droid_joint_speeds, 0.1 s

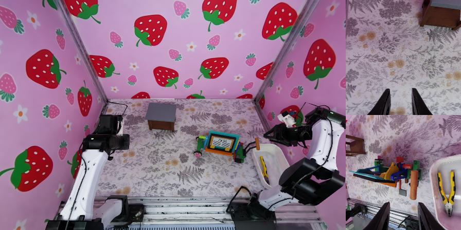R joints -38 88 92 -94 -35 -23, 263 -386 246, 37 44 -82, -16 -84 -52, 42. L joints -1 62 65 -62 -1 0, 264 301 219, 49 0 -87, -1 -100 0, 29. Camera -122 61 885, 64 0 -77, -1 -100 -1

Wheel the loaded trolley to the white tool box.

[-0.01, 0.01, 0.01, 0.00, 0.00, -0.01, 0.54, 0.00, 0.00, 0.00, 0.00, 0.00, 0.00, 0.69]
